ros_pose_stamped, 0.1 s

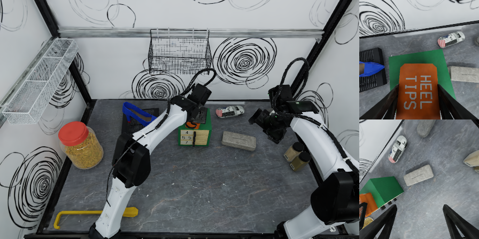R 379 -273 213, 42 4 -91, -58 -76 -30, 88. L 481 -11 180, 60 -13 -79, -18 -98 2, 68. Camera -117 58 861, 64 -1 -76, 0 -100 1
right_pose: {position: {x: 0.3789, y: -0.2730, z: 0.2135}, orientation: {x: -0.917, y: 0.337, z: -0.193, w: 0.093}}
right_gripper: {position: 0.0881}
left_pose: {position: {x: 0.4808, y: -0.0112, z: 0.1803}, orientation: {x: 0.943, y: -0.084, z: 0.320, w: 0.038}}
left_gripper: {position: 0.0679}

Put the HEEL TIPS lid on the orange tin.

right_pose: {position: {x: 0.3787, y: -0.2728, z: 0.2136}, orientation: {x: -0.917, y: 0.337, z: -0.192, w: 0.094}}
right_gripper: {position: 0.0884}
left_pose: {position: {x: 0.4832, y: -0.0164, z: 0.1803}, orientation: {x: 0.938, y: -0.087, z: 0.332, w: 0.043}}
left_gripper: {position: 0.0620}
